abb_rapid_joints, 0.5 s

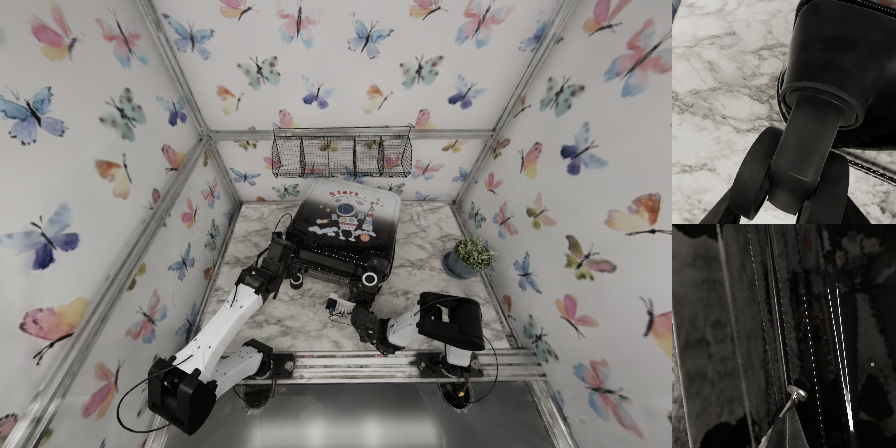R joints 75 107 31 58 62 -59, 237 0 110, 97 19 -14, 19 -24 95, 0. L joints -23 61 52 -43 -18 -22, 279 242 191, 65 7 -75, 9 -100 -1, 58. Camera -116 65 897, 63 0 -78, -1 -100 0
T_ROB_R: MoveAbsJ [74.6,107.3,31.5,58.5,62.4,-59.2], vmax, fine, tool0;
T_ROB_R: g_MoveTo 0.0;
T_ROB_L: MoveAbsJ [-23.2,61.2,51.5,-42.9,-17.9,-22.2], vmax, fine, tool0;
T_ROB_L: g_MoveTo 58.5;

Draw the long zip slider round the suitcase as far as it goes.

T_ROB_R: MoveAbsJ [73.3,114.1,44.5,53.7,56.7,-61.8], vmax, fine, tool0;
T_ROB_L: MoveAbsJ [-23.2,61.2,51.6,-42.9,-17.7,-22.3], vmax, fine, tool0;
T_ROB_L: g_MoveTo 23.7;
